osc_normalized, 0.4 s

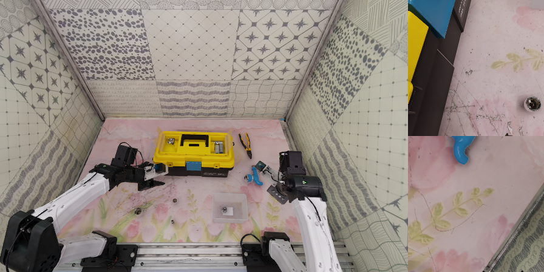R 186 -344 196, 42 -20 -89, 60 -68 44, 54. L 253 124 139, 26 -68 -69, -97 -15 -21, 43. Camera -140 -52 873, 65 -1 -76, 0 -100 0

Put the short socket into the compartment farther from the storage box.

[0.000, 0.000, 0.000, 0.000, 0.000, 0.000, -0.16, -0.144, 0.032, -0.242, -0.135, 0.149, -0.005, 0.06]
